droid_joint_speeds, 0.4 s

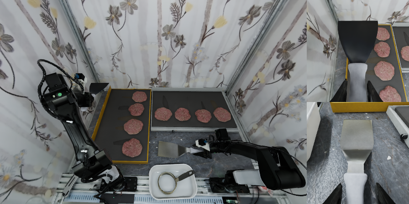R joints 5 78 20 -15 -56 -71, 184 -149 39, 9 84 -54, 99 -10 2, 50. L joints 36 87 116 -80 26 26, 312 440 375, 70 -2 -71, -1 -100 1, 31. Camera -133 106 867, 65 1 -76, 1 -100 -1

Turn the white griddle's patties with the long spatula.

[0.01, 0.02, -0.01, -0.01, 0.00, 0.02, 1.00, 0.00, 0.00, 0.00, 0.00, 0.00, 0.00, 1.00]
